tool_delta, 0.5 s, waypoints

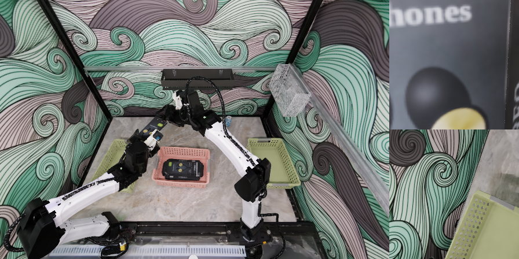R -142 513 518, -81 40 43, 55 78 31, 58. L -235 614 482, -9 19 98, 66 75 -8, 93. Camera 883, 0 76 65, 100 1 0

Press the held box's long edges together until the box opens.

R500502500499500500494 L513488507526505501501
